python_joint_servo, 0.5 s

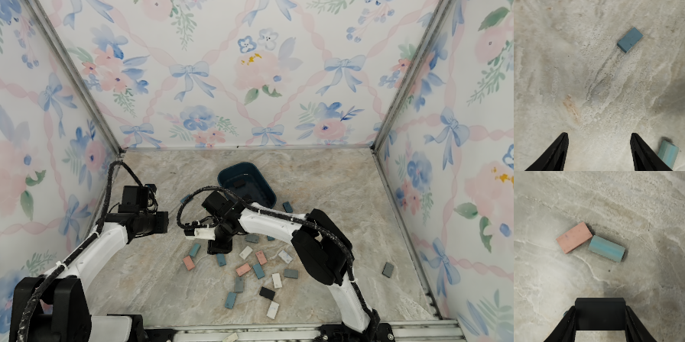R joints 52 123 93 -38 -17 -35, 265 112 60, -2 46 -89, 100 1 -2, 44. L joints -2 78 48 -29 -2 -2, 332 294 104, 50 0 -86, -1 -100 0, 56. Camera -113 -22 907, 63 -2 -78, -2 -100 0
right.servo_j([0.904, 2.146, 1.620, -0.670, -0.301, -0.614])
right.gripper.move(0.044)
left.servo_j([-0.038, 1.366, 0.835, -0.506, -0.032, -0.029])
left.gripper.move(0.056)

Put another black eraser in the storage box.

right.servo_j([0.786, 2.129, 1.834, -0.835, -0.216, -0.431])
right.gripper.move(0.033)
left.gripper.move(0.057)
